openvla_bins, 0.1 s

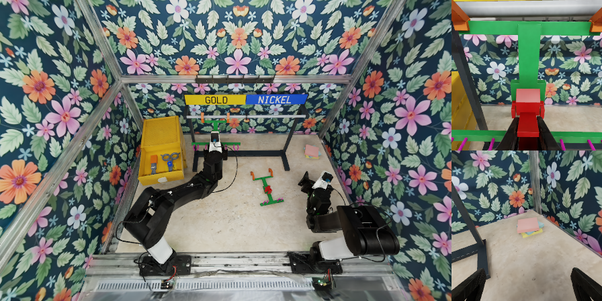R 429 129 878, 37 -63 68, 91 39 -13, 89. L -45 -44 835, -2 -76 65, 100 0 3, 16. Camera 886, 0 -63 -77

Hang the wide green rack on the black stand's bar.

128 128 128 128 128 128 255 128 126 131 128 128 128 3
